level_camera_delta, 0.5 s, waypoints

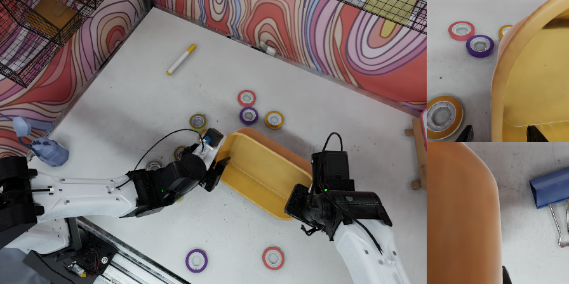R 198 669 97, -1 99 15, 89 8 -46, 3. L 9 669 229, 60 52 61, 74 -8 -66, 43. Camera 742, -1 93 37, 100 1 0

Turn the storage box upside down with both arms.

R500500500502500500497 L490507493468505530501
